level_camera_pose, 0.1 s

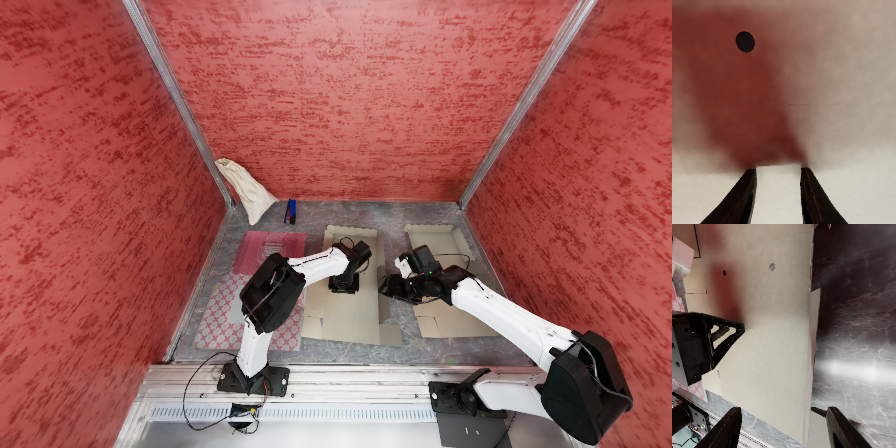R 179 700 283, -46 87 19, 87 48 -8, 58. L 35 784 327, 3 100 1, 100 -2 -8, 30. Camera 800, 1 77 63, 100 -1 0
R545675321454587519587548492058 L509696332503600501600498492030

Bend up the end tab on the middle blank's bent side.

R548670312452586517587550493084 L508701330499600499600501491030
